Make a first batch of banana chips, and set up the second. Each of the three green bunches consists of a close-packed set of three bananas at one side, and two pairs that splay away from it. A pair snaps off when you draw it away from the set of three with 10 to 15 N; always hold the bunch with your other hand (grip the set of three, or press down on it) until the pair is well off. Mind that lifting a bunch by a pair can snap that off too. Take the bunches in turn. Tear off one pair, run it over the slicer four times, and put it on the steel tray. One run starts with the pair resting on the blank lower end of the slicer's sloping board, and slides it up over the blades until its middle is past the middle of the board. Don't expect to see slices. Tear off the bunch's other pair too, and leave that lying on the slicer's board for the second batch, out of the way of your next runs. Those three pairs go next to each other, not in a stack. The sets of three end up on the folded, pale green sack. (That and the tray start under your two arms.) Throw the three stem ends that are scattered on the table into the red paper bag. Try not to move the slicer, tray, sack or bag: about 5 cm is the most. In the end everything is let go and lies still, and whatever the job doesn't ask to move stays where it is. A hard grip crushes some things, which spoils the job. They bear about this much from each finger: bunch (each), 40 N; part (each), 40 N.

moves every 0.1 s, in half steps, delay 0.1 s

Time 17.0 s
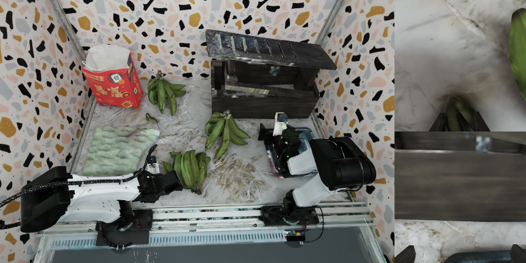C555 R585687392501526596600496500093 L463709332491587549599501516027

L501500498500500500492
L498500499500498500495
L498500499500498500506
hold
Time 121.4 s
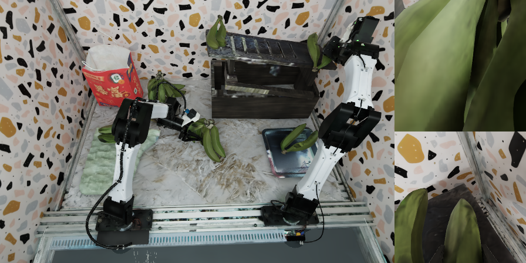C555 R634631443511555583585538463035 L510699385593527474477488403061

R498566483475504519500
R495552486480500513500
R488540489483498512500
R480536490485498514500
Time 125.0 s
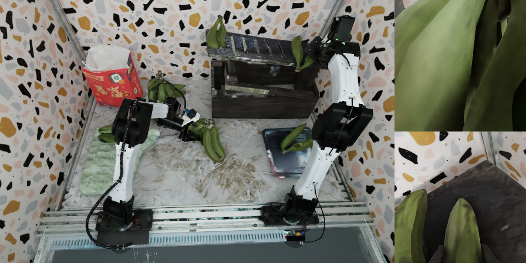C555 R614632445509557582583540462035 L510699385593527474477488403061

R295508482486476509500
R329510481484478508500
R386514481485484506500
R445518486486492505500
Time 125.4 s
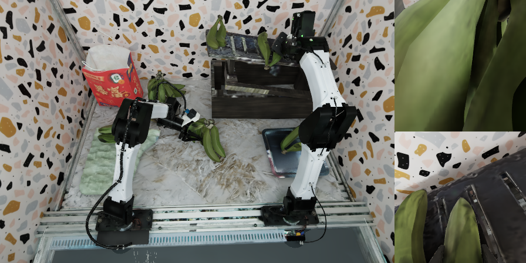C555 R578628445495557582587542476035 L510699385593527474477488403061

R503482492502508501500
R524442498515518496500
R524444498516516495500
R524446498514514495500
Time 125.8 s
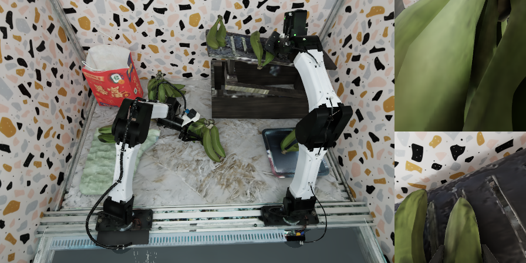C555 R578627445498555583587542475035 L510699385593527474477488403061

R518456496511510498500
R515460494510506500500
R512466494508506499500
R510466493508506499500
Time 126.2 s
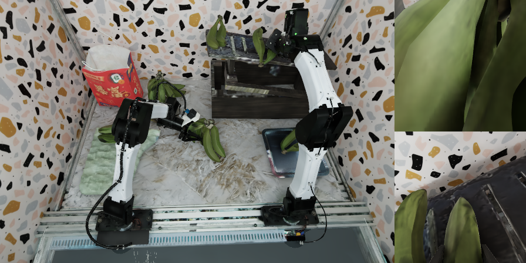C555 R579625446500554584587542474035 L510699385593527474477488403061

R510466493507504500500
R508468493507504500500
R505472494507502500500
R502482494
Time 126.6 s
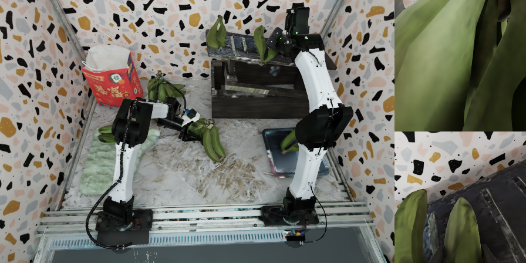C555 R579623446501552586586543473035 L510699385593527474477488403061

R502488494
R501492496
R500496497
hold
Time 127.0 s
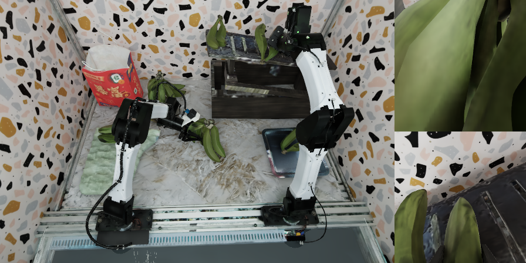C555 R580621445502551586586543473035 L510699385593527474477488403061

R499504502
R499506502
R499506502
R499506502
R499506502
R502508501
R502506501
R515502481497514500500
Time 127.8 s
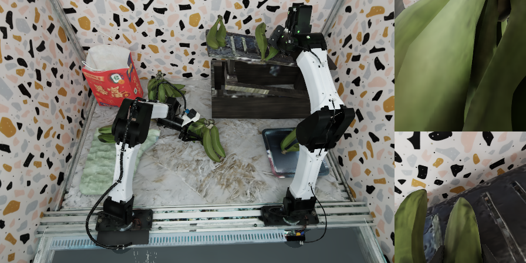C555 R580621445502550587586543474035 L510699385593527474477488403061

R527496458499526502500
R548488416500544503500
R556476387503556502500
R560478365503562502500
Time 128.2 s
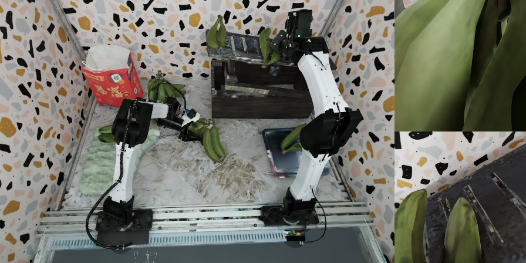C555 R585622434515553583581542459035 L510699385593527474477488403061

R563490354502564501500
R567528352494564501500
R567560355486562499500
R564586363480558497500
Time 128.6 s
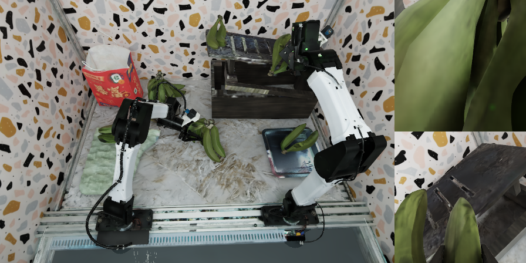C555 R591618414534550580567546442035 L510699385593527474477488403061

R560598368478554496500
R560608372476550495500
R558608374476548495500
R558612381476546492500
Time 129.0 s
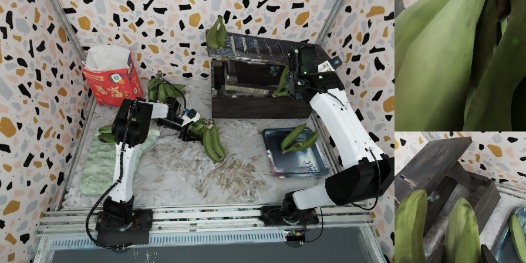C555 R600633392551557564549542424035 L510699385593527474477488403061

R555616384476542492500
R553622387473540489500
R552624389471536488500
R554624393471534488500
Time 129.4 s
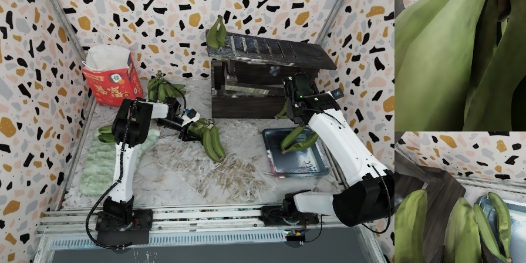C555 R605652376560562550534537413035 L510699385593527474477488403061

R554626396471532488500
R555624401472530487500
R556624407472530487500
R555618411472528484500
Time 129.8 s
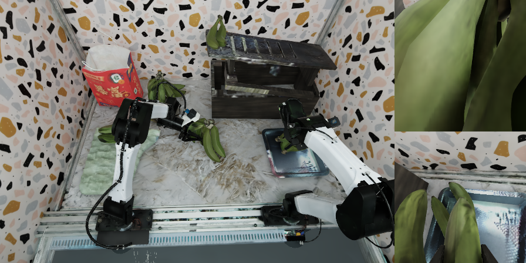C555 R611673362565567535523527407035 L510699385593527474477488403061

R553612414472524484500
R546590419471520483500
R541572426469516484500
R531538446474510485500
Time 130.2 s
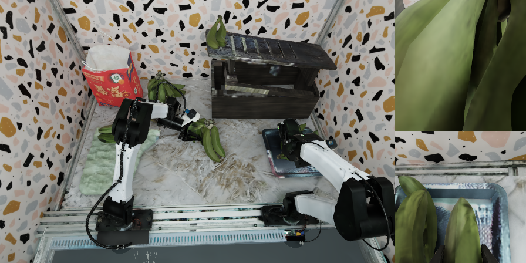C555 R615689352568569524514520403035 L510699385593527474477488403061

R525520457475508483500
R521508463476504485500
R521506463475504483500
R520506460474504485500
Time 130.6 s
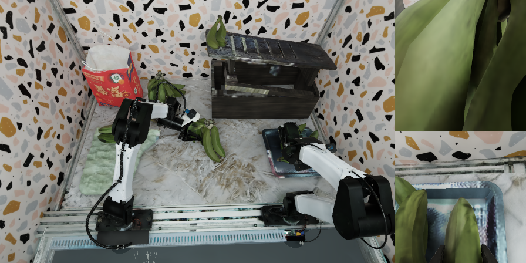C555 R616691352568569524512521403035 L510699385593527474477488403061

R521506459472504484500
R519506459474504485500
R515504464478502489500
R510502470483502492500
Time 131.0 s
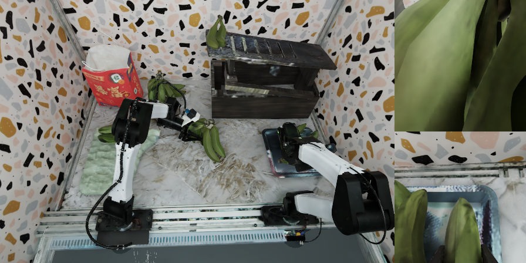C555 R618692350572567519512514402035 L510699385593527474477488403061

R507500480488502496500
R503500490494500498500
R501500496
hold
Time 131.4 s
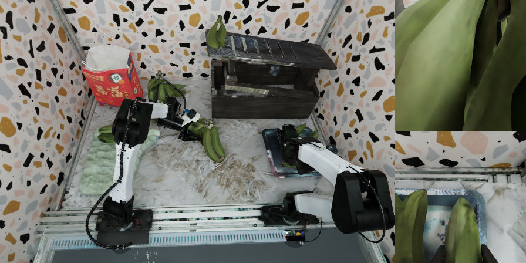C555 R619692347574566515512509401035 L510699385593527474477488403061

hold
hold
R497512510508500503500
R495524519515498504500
R494540518516498505500
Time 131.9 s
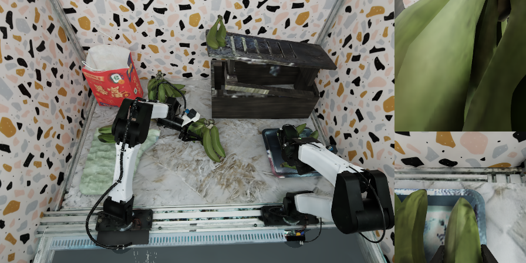C555 R619693347573566516512510401035 L510699385593527474477488403061

R495550516515498504500
R496548512508498503500
R495544506502498504500
R496526509503498502514
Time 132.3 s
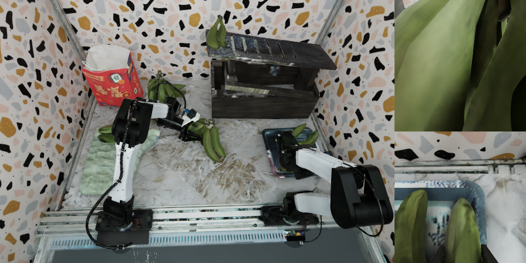C555 R619700346574566516512511401035 L510699385593527474477488403061

R496518509502498504514
R495514506502498504509
R493514502500498507500
R493514500498498506500
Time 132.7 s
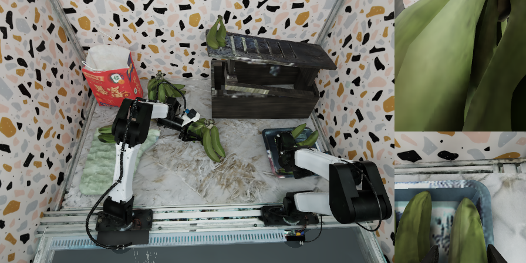C555 R619701348574564519512515402048 L510699385593527474477488403061

R492516497497498508500
R491500483491500506500
R490484470484502505500
R484452468485502504500
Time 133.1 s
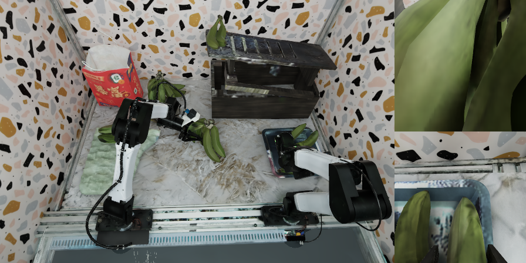C555 R619701345575565516511511401048 L510699385593527474477488403061

R479422474489504504500
R470404497502498504500
R466402509506496505500
R446422524508476496506
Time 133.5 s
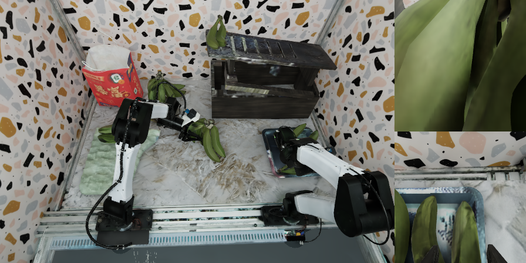C555 R615687347574565519512515402048 L510699385593527474477488403061

R431440535506458485506
R418458546509444479508
R414460557513440477506
R412460566515438476508
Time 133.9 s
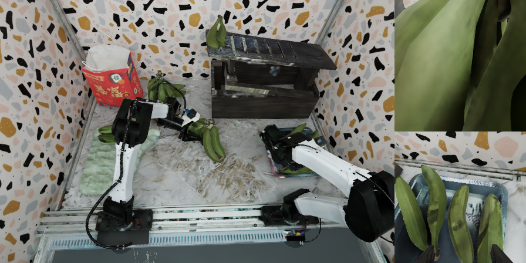C555 R602681354569559542540517410058 L510699385593527474477488403061

R407462573517434475505
R402464569517432475508
R400466565518432476505
R395464556520432477507
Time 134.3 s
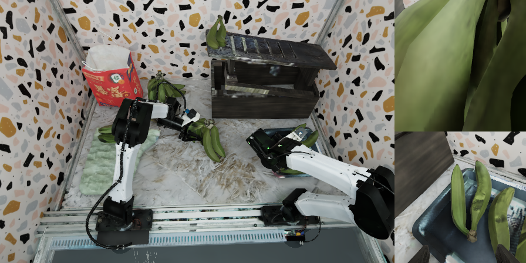C555 R588678364556548568570516431068 L510699385593527474477488403061

R390464549521432479505
R381468538521432479508
R376470531523434480505
R370474519525434481507
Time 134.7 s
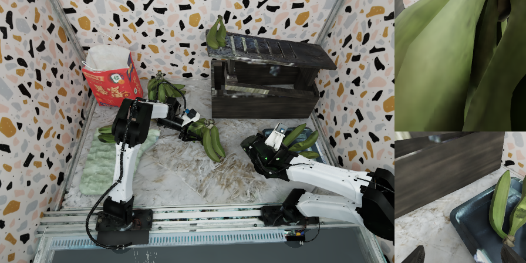C555 R572677368533538587591510461077 L510699385593527474477488403060

R366478511525434484500
R362484500524432485506
R355486493522432487500
R346494481521430489506
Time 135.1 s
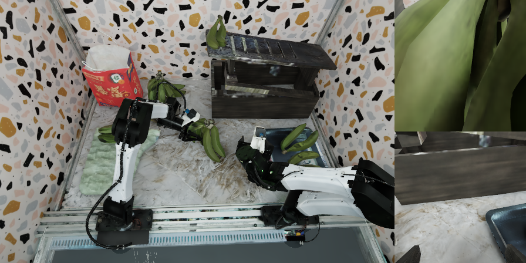C555 R557679368512529595599499488084 L510699385593527474477488403060

R342500470521428489500
R349508461517432488505
R357512457513434490500
R381510462509448494500
